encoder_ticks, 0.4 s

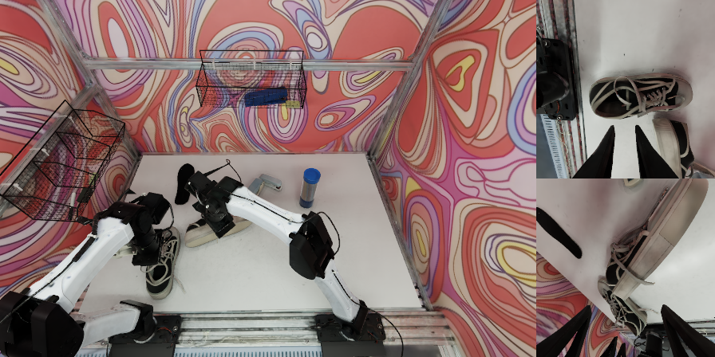R joints 55 127 122 -63 0 101, 289 124 152, 21 31 -93, -67 -64 -37, 85. L joints -14 71 57 -79 -9 -110, 172 288 134, -2 15 -99, 99 11 0, 25. Camera -118 -57 873, 63 -1 -78, -1 -100 0
2678,3490,3440,1326,2052,3198,85,1890,2852,2695,1145,1948,794,25

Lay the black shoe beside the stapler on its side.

2663,3540,3529,1199,2093,3289,85,1890,2852,2695,1145,1948,794,25
